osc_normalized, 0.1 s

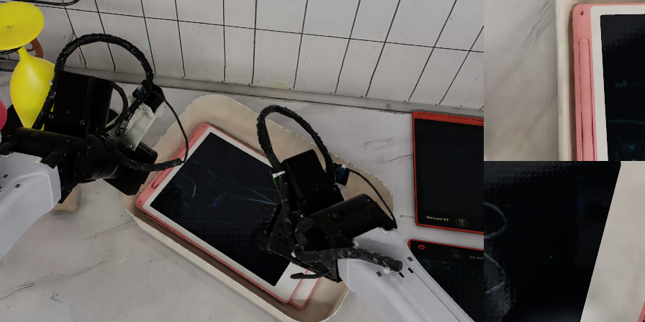R 455 -31 30, 29 11 -95, -23 -96 -18, 70. L 544 219 76, 50 -25 -83, -46 -89 -1, 3. Camera 160 24 766, 50 6 -86, 13 -99 1

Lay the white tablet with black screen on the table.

[-0.008, -0.001, 0.003, -0.019, -0.047, -0.004, -0.51, 0.000, 0.002, 0.000, 0.000, 0.000, 0.000, 1.00]
